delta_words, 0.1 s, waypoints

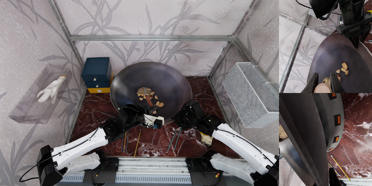R 200 718 341, -46 78 43, 36 61 -71, 6. L 77 577 328, 80 24 55, 9 86 -51, 19. Camera 881, -1 80 60, 100 1 0

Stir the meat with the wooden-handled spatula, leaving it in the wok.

R up 1 tipaway 0 close 6 L right 1 up 5 cw 1 close 19
